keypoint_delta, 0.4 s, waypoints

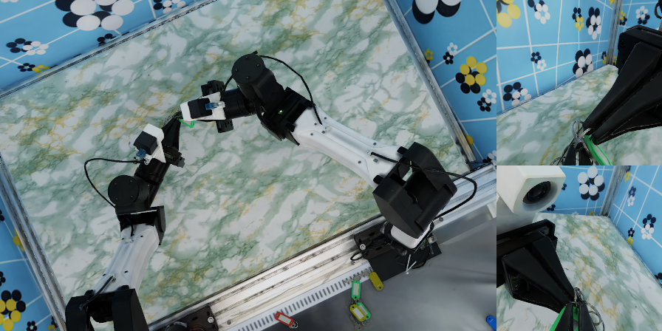R -132 644 135, -95 27 -15, -21 -19 96, 3. L -156 667 127, 42 5 91, 91 -3 -42, 2. Camera 815, 0 100 4, 100 0 0

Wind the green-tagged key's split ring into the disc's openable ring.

R507493501499497508501499500 L498497501497496501505495497
